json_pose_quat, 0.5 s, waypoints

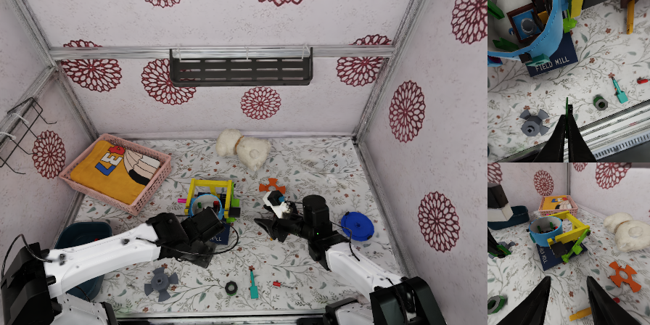R 289 -119 155, 53 76 -38, 83 -56 1, 50. L 185 61 127, 27 -13 -96, -41 -91 1, 2. Camera -136 -55 900, 65 -1 -76, -2 -100 0
{"right": {"position": [0.289, -0.119, 0.155], "rotation": [0.258, -0.732, -0.389, -0.496], "gripper": 0.050}, "left": {"position": [0.185, 0.061, 0.127], "rotation": [0.035, 0.966, -0.209, 0.145], "gripper": 0.002}}

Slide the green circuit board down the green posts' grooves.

{"right": {"position": [0.289, -0.119, 0.156]}, "left": {"position": [0.253, 0.070, 0.210], "rotation": [0.026, 0.981, -0.125, 0.147], "gripper": 0.000}}
